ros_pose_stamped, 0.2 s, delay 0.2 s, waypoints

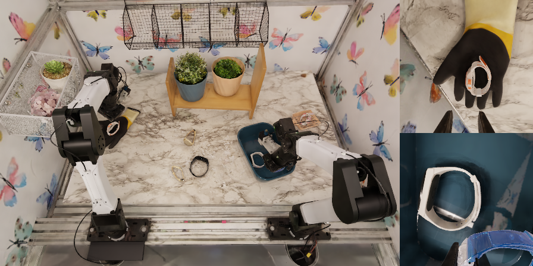R 225 -243 41, 15 15 -98, 43 -90 -7, 14. L 410 387 122, 12 34 -93, -45 -82 -35, 25. Camera -178 9 883, 55 2 -83, 0 -100 -2
right_pose: {position: {x: 0.2252, y: -0.2434, z: 0.0410}, orientation: {x: -0.971, y: -0.214, z: -0.090, w: 0.057}}
right_gripper: {position: 0.0141}
left_pose: {position: {x: 0.4096, y: 0.3874, z: 0.1224}, orientation: {x: -0.954, y: 0.240, z: -0.017, w: 0.181}}
left_gripper: {position: 0.0253}

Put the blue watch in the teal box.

right_pose: {position: {x: 0.2175, y: -0.2421, z: 0.0277}, orientation: {x: -0.971, y: -0.218, z: -0.069, w: 0.068}}
right_gripper: {position: 0.0099}
left_pose: {position: {x: 0.4093, y: 0.3876, z: 0.1219}, orientation: {x: -0.954, y: 0.241, z: -0.015, w: 0.176}}
left_gripper: {position: 0.0256}
